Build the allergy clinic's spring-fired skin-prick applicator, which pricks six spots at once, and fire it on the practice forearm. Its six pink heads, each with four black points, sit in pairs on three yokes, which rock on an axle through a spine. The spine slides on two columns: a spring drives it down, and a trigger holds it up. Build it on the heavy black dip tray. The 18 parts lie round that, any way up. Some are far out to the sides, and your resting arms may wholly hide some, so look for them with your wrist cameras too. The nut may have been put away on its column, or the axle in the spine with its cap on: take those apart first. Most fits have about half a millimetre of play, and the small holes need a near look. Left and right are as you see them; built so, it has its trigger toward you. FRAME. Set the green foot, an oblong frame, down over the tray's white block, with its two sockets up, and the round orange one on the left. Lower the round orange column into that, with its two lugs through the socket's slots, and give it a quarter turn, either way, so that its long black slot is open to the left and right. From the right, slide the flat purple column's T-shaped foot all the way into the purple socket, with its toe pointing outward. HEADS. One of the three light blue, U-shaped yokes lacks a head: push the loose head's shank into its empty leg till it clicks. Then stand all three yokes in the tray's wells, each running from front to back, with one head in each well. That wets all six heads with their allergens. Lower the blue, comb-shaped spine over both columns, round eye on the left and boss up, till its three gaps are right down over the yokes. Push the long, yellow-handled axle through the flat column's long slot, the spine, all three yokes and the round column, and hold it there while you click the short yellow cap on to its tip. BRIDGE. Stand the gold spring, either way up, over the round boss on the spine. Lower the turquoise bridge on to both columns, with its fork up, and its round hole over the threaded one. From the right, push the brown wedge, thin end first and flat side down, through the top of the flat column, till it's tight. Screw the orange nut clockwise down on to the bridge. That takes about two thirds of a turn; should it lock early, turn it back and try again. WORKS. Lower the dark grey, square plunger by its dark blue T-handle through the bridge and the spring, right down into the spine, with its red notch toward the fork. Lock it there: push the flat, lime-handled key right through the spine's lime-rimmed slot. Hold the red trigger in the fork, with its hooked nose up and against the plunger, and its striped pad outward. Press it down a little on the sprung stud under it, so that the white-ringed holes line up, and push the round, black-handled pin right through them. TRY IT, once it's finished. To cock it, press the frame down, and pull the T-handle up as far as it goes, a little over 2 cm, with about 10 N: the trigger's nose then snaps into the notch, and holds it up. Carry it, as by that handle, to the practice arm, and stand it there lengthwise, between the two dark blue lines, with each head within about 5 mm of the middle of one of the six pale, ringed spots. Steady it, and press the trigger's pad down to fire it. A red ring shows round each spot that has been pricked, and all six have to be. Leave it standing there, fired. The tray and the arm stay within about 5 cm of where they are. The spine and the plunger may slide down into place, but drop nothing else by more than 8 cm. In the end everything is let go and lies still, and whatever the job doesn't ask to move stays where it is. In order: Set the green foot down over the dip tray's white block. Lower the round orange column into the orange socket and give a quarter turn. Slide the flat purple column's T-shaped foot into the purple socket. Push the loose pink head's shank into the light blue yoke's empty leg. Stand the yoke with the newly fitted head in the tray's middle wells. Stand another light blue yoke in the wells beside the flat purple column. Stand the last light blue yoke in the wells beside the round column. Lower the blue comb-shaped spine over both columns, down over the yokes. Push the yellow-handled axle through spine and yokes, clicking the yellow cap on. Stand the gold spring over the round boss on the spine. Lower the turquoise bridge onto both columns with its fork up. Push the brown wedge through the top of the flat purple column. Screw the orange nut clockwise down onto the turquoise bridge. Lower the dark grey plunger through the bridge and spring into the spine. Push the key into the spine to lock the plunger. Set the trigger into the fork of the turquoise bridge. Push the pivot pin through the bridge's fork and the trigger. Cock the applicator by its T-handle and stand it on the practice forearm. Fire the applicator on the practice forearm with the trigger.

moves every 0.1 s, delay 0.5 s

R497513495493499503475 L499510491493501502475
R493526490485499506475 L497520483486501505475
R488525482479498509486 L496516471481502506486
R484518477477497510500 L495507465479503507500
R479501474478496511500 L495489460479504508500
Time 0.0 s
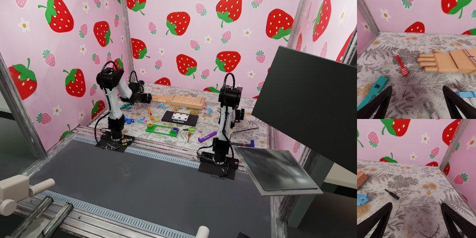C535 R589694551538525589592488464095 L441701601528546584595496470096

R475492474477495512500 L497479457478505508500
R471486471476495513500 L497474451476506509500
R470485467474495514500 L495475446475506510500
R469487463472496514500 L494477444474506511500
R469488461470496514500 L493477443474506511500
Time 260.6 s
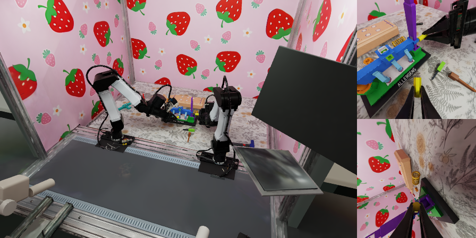C535 R536704549475543587488587453013 L496701535573557537545500411013

R489497504501496502490
R489497503501496502490
R489497503501496502490
R490497503501496502490
R493497502501497502490
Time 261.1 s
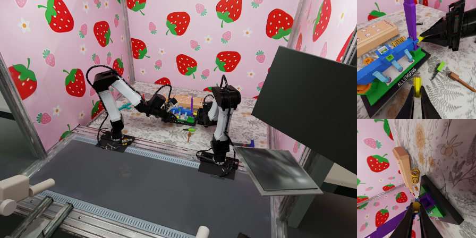C535 R533704550475544586487587452013 L496701535573557537545500411013

R495497501501498502490
R495497501
R495497501
R495496501
R495496501 L496501500502503502490
R495497501 L491502499505507505490
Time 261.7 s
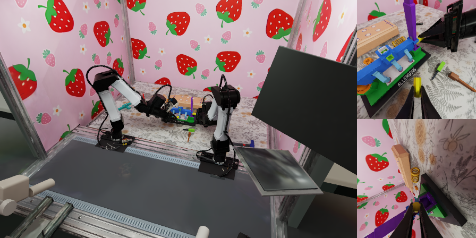C535 R532704551474543586487587452013 L496701535573557537545500411013

R495496501 L481500501510512507490
R495496501 L473498503513515507490
R495497501 L468497507517518507490
R495497501 L467497508519520507490
R495497501 L469498510521521507490
R495496501 L472498510522521507490
R495496501 L476498511523521506490
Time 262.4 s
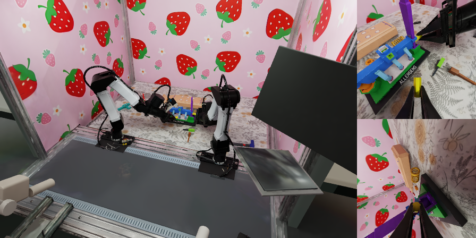C535 R532704551474543586487587452013 L493701535574558535539506408013

R495497501 L479498512524521505490
R496497501 L482497514525520504490
R495496501 L485496515526519503490
R495496501 L489492517528518502490
R496496501 L492490520529517501490
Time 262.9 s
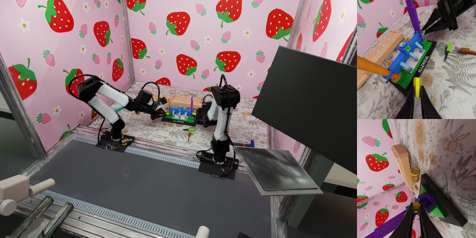C535 R532704551474543586487587452013 L479698543577554536522530407013

R496496501 L494492522529516502490
R495496501 L495493522529515502490
R496496501 L497494521529514502490
R496496501 L498493521529513502490
R496497501 L500494521527511502490
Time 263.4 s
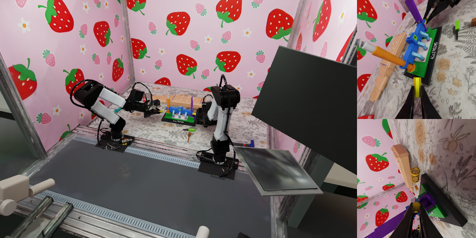C535 R532704551473543586487587452013 L468699553579548539505558418013

R496497501 L501494521525510501490
R496497501 L504497519521507501490
R496496501 L505498518517505501490
R496496501 L505494514513504500490
R496497501 L508492511509503499490
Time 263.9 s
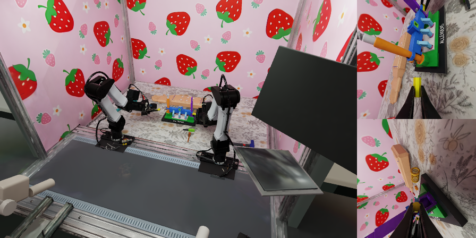C535 R532704551473543586487587452013 L464702563580543542492577437013

R496497501 L511492509507502498490
R496497501 L513495506504501498490
R496497500 L510497504
R496496501 L508495505502500498490
R496496501 L508495505
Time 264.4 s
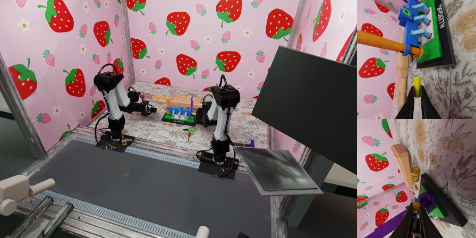C535 R532704551473543586487587452013 L464705567580541544485584449013

R496497501 L510496503501501498490
R496496501 L511496502
R496497501 L508496503
R496497501 L505496505
R496497501 L503496506
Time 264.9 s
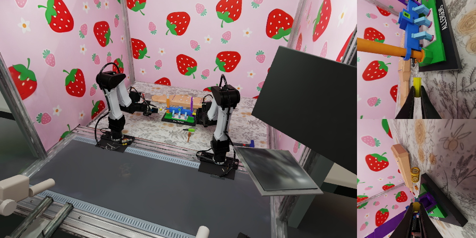C535 R532704551473543586487587452013 L467705567581539543484586452013

R496497501 L502496506
R496497500 L502496505
R496496501 L502496505
R496496501 L502497504
R496497501 L501498503
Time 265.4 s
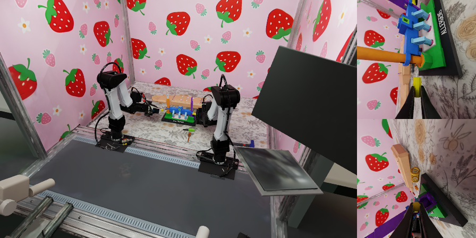C535 R532704551473543586487587452013 L470705566582539542484587453013

R496497501 L501499502
R496497501
R496496501
R496497501
R496497501
R496497501 L500499499
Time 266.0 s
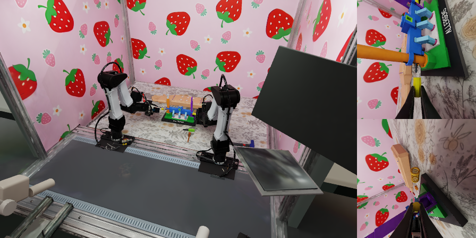C535 R532704551473543586487587452013 L470704568582537543485587453013

R496497501 L501498500500499501490
R496497501 L502498499
R496497501 L503498499
R496497501 L502499499
R496497501 L501500499
R496496501
R496496501 L501500498
R496497501 L501500498
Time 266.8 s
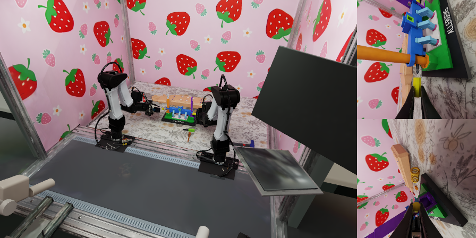C535 R532704551473543586487587452013 L471704568582537544485587453013

R496497501
R496496501
R496496501 L500500499
R496497501 L501499498
R496497501 L501499499
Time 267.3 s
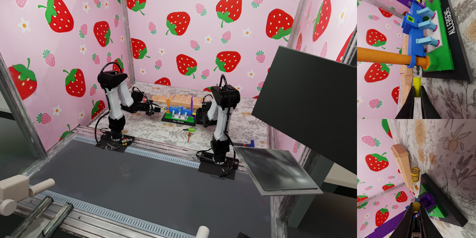C535 R532704551473543586487587452013 L471704568582537544486587453013

R496497501 L501500499
R496496501
R496496501 L501501499
R496497500
R496497501 L501500499
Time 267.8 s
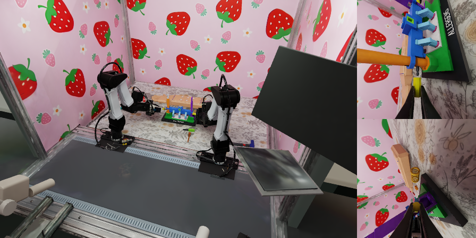C535 R532704551473543586487587452013 L472703567582537544485587453013

R496497501 L501500500
R496497500 L502500500
R496497501 L502499500
R496497501 L504500500
R496496501 L505500499
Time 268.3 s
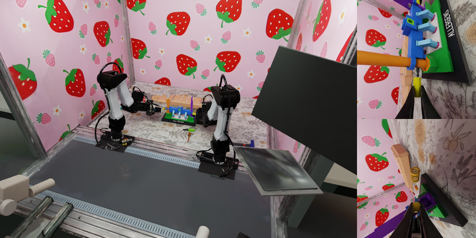C535 R532704551473543586487587452013 L472704567582538544485587453013

R496497501 L505501500
R496497501 L503501501
R496496501 L501500502
R496497501
R496496501
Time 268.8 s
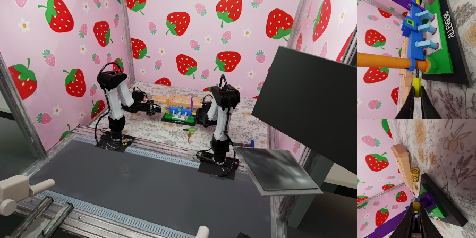C535 R532704551473543586487587452013 L473704567582538543485587453013

R496496501
R496496501
R496496501
R496497501
R496496501
R496497500
R496497500 L502500500
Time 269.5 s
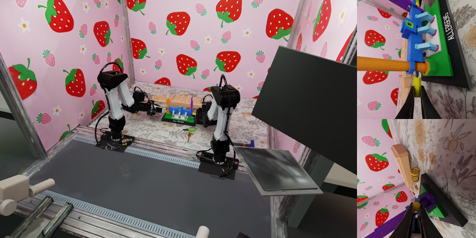C535 R532704551473543586487587452013 L474704567582538543485587452013

R496497501 L503500499500500500490
R496496501 L505500499499501500490
R496496501 L506501498
R492495500501496501490 L508499497499503499490
R487493500502494502490 L510498494500504499490
R483490500503492503490 L513497492500506498490
R478488500503491504490 L515495490500507498490
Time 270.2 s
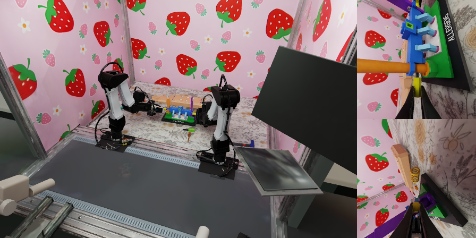C535 R532704551473543586487587452013 L475704566582538543485587453013

R479489500503491504490 L515495490500507498490
R479489500503491504490 L515495490500507498490
R479489500503491504490 L515495490500507498490
R482490500503492503490 L512496492500506498490
R485492500502494503490 L510497493500505499490
R488493500502494502490 L509498494500505499490
R490494500502495502490 L507498496500504500490
R493495500501497501490 L506499497500503500490
